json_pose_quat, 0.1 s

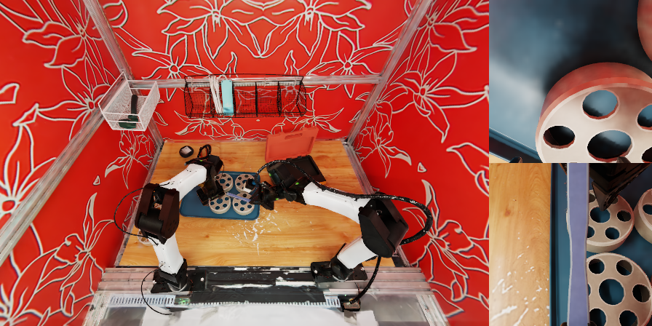R 255 8 133, 13 74 -66, 99 -17 0, 12. L 307 183 61, 0 -1 -100, 50 -87 1, 59. Camera -143 45 865, 64 -2 -77, -5 -100 -2
{"right": {"position": [0.255, 0.008, 0.133], "rotation": [0.267, -0.696, -0.587, -0.316], "gripper": 0.012}, "left": {"position": [0.307, 0.183, 0.061], "rotation": [0.003, 0.967, 0.256, 0.001], "gripper": 0.059}}

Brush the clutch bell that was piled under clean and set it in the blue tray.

{"right": {"gripper": 0.000}, "left": {"position": [0.308, 0.209, 0.092], "rotation": [0.004, 0.988, 0.155, 0.001]}}
